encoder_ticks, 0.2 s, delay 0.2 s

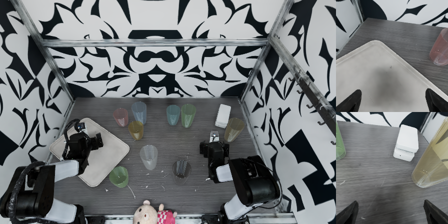R joints 9 93 19 45 21 -2, 364 -311 66, 86 -23 -46, -15 -97 20, 90. L joints 1 86 27 31 -7 -6, 390 339 95, 86 15 -49, 19 -98 2, 90. Camera -110 -50 919, 63 -2 -78, -1 -100 1
2150,3101,2261,2559,2284,2025,90,2059,3029,2353,2402,1967,1978,90

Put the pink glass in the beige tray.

2150,3101,2261,2559,2284,2025,90,2034,3123,2700,1981,2191,2172,90
